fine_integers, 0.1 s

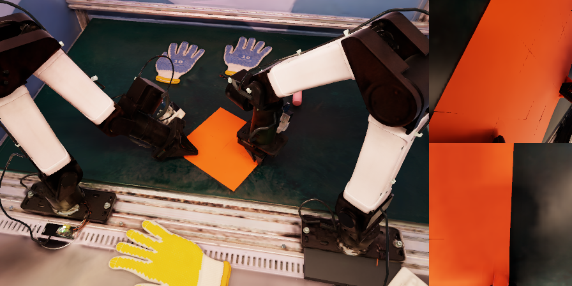R 181 -106 14, -1 0 -100, -51 -86 0, 8. L 183 59 12, 13 -75 -65, 10 -64 76, 0. Camera -302 -73 657, 62 10 -78, 15 -99 -1
18065,-10627,1391,-30290,8268,111,842,18343,5892,1192,22665,1821,949,0

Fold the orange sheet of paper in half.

18170,-10488,1595,-30287,8267,109,0,18081,6355,428,22990,2035,770,0
